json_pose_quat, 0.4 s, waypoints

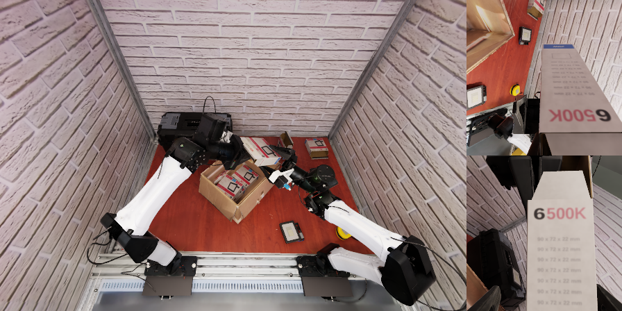R 284 -56 375, 49 84 24, 27 -41 87, 80. L 275 4 397, 29 -82 -49, 25 -43 87, 3. Camera -128 71 893, 63 -1 -78, 0 -100 2
{"right": {"position": [0.284, -0.056, 0.375], "rotation": [0.028, 0.293, 0.545, 0.785], "gripper": 0.080}, "left": {"position": [0.275, 0.004, 0.397], "rotation": [0.500, 0.844, 0.185, 0.061], "gripper": 0.003}}

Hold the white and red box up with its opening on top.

{"right": {"position": [0.289, -0.048, 0.387], "rotation": [0.032, 0.283, 0.538, 0.794], "gripper": 0.077}, "left": {"rotation": [0.500, 0.843, 0.186, 0.060], "gripper": 0.001}}
